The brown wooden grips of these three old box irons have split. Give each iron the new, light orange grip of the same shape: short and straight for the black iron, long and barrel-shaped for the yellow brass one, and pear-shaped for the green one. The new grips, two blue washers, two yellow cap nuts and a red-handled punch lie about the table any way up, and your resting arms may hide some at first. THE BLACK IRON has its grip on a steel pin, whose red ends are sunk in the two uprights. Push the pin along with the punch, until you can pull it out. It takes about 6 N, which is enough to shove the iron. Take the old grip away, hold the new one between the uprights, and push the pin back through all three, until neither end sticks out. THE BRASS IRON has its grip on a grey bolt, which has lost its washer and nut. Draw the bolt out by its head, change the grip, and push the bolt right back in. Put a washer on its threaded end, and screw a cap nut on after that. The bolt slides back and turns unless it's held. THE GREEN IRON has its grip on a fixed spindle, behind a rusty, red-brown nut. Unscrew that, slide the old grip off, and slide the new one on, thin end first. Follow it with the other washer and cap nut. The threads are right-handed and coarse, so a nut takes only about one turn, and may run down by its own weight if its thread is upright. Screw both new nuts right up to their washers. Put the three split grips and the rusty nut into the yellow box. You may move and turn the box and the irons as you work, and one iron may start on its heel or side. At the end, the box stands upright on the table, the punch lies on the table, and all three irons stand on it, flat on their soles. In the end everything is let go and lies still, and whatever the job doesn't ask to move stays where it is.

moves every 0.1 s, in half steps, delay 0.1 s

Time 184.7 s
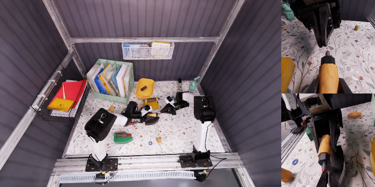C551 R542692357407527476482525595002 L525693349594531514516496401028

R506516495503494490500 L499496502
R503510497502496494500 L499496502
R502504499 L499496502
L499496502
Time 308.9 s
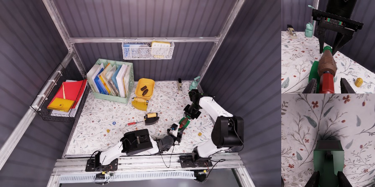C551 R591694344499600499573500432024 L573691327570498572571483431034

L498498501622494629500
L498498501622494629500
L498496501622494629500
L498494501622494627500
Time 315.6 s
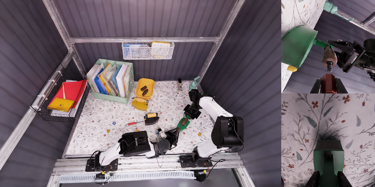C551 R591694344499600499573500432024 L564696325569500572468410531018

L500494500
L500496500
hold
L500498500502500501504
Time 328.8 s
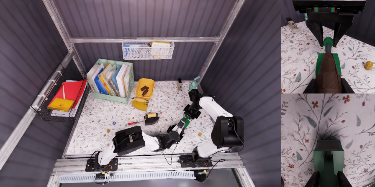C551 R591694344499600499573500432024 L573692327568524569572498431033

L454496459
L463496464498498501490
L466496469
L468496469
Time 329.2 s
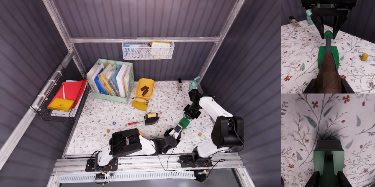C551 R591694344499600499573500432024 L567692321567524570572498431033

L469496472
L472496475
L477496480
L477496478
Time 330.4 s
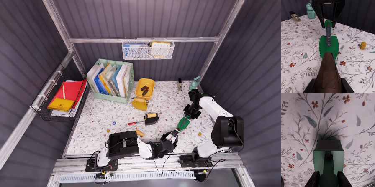C551 R591694344499600499573500432024 L561695316566528569572501431033

L496474493500500492490
L497484495
L499494498
hold
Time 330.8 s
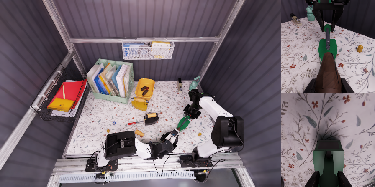C551 R591694344499600499573500432024 L561692315567527569572499430033

L499496502
L499496502
hold
hold
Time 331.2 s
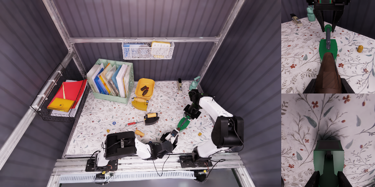C551 R591694344499600499573500432024 L561692315567526569572498431033

hold
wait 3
L494496513500498500490
L486490525500494500490
L466472550501490498490
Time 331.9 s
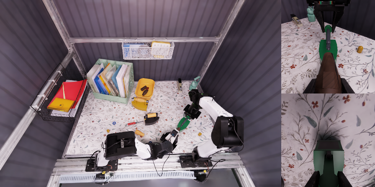C551 R591694344499600499573500432024 L560692315567526569572498431033

L450454575501486498490
L429440610501478496490
L422436627501476496490
L418452638502476499490
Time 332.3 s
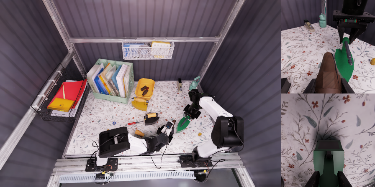C551 R591694344499600499573500432024 L552682328560521577579494439033

L421468641501476502490
L426488647500476508490
L433492651499478510490
L444490656499480510490
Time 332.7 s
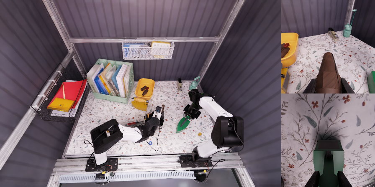C551 R591694344499600499573500432024 L536675354544519588590493456033

L449502660497480511490
L453532661490484518490
L452554659484486524490
L448564658477490528490
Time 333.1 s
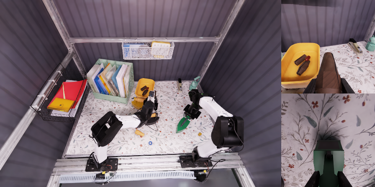C551 R591694344499600499573500432024 L524670381529517594596494472033

L446564655472492529490
L445564653465494531490
L442570648458496533490
L450570629455500532490
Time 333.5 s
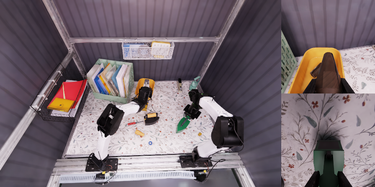C551 R591694344499600499573500432024 L513672410517526595599500483033

L455572612453502530490
L475592576457504525490
L489612549463506520490
L497648516463508520490
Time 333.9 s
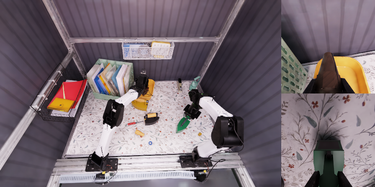C551 R591694344499600499573500432024 L506672431509538592599506487033

L502664501463508518490
L504654493468508517490
L504630495475506513490
L505590497483506509490
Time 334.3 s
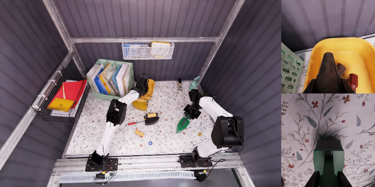C551 R591694344499600499573500432024 L506692432508552585598512484033

L504562499488504505490
L504542501491504503490
L503532503493504502490
L503534503493504502490
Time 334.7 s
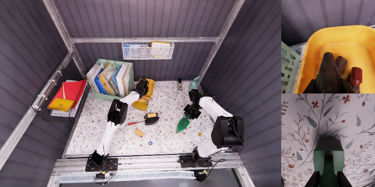C551 R591694344499600499573500432024 L506698431507555583598513483033

L504536501493504502490
L504536501493504502490
L504536501493504502490
L504534499493504504490
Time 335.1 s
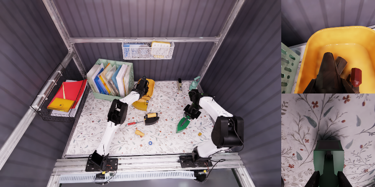C551 R591694344499600499573500432024 L506698431507555583598513483033

L502524499493504502490
L501510498
hold
L498492501
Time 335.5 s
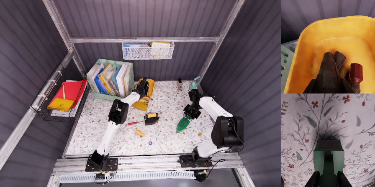C551 R591694344499600499573500432024 L507703431508558581597513480033

L497492503
L497492503
L497492503
L498496501
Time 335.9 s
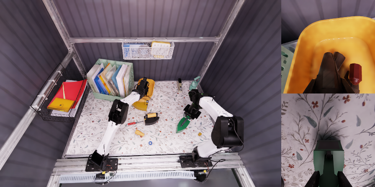C551 R591694344499600499573500432024 L507703431509558581597513480033

L498496501
L498496501
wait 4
L500498500502498501514
L500498500502498501513
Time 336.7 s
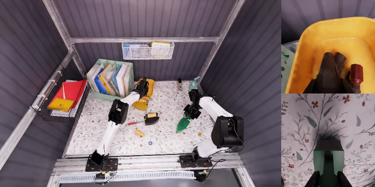C551 R591694344499600499573500432024 L507703431508558581597513480034

L500498500502498501509
hold
hold
hold
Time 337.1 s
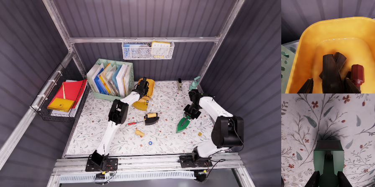C551 R591694344499600499573500432024 L507703431508558581597513481045

L500488500
L502476501504500499500
L501448502507500496500
L501418502512500493500
L508386494514506494517
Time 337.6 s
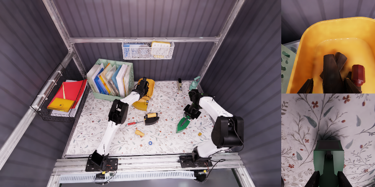C551 R591694344499600499573500432024 L506702431508558581597514481045

L513358483516514496517
L515366438502538515509
L515394396486560533500
L509444346468584549500
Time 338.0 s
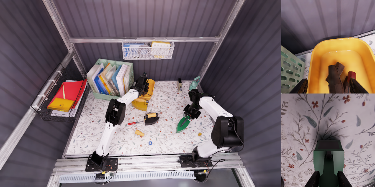C551 R591694344499600499573500432024 L506684429512553584596516476061

L507480318458600556500
L502514294453614557500
L497532282451620552500
L492544274452624540500
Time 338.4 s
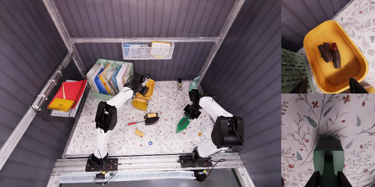C551 R591694344499600499573500432024 L507675405530570565570531435061

L488544273454624528500
L481546281457618512500
L477544288460610500500
L473554295464598487500
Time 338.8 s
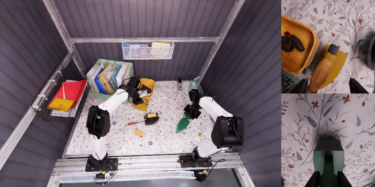C551 R591694344499600499573500432024 L504681374544585528519522404061

L471560301467590477500
L467572314471574470500
L466578329474560467500
L470574353478542468500
